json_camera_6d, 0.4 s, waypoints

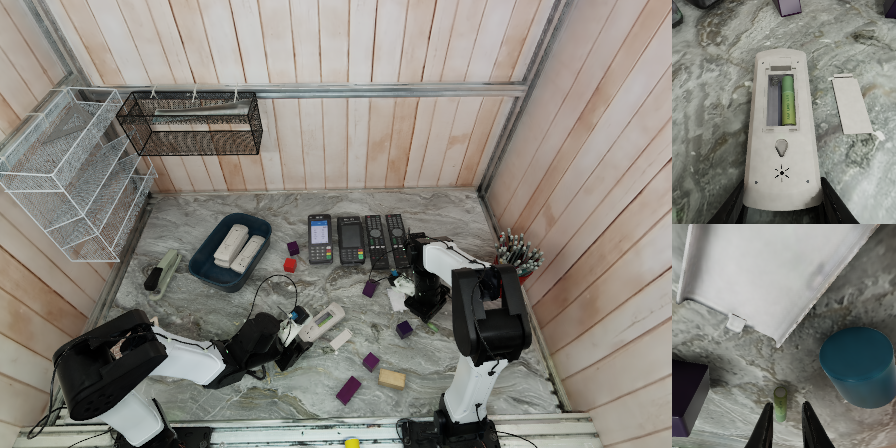R 235 236 927, 18 73 66, 72 -55 42, 21. L -84 284 907, 61 2 79, 63 60 -50, 49. Camera 891, -1 -64 -77
{"right": {"position": [0.235, 0.236, 0.927], "rotation": [-0.674, -0.396, 0.623, 0.717, -0.555, 0.423], "gripper": 0.021}, "left": {"position": [-0.084, 0.284, 0.907], "rotation": [0.484, -0.802, -0.349, 0.626, 0.597, -0.502], "gripper": 0.049}}

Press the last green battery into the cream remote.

{"right": {"position": [0.236, 0.249, 0.931], "rotation": [-0.668, -0.377, 0.642, 0.723, -0.533, 0.440], "gripper": 0.022}, "left": {"position": [-0.084, 0.284, 0.908], "rotation": [0.483, -0.803, -0.348, 0.627, 0.595, -0.503], "gripper": 0.042}}
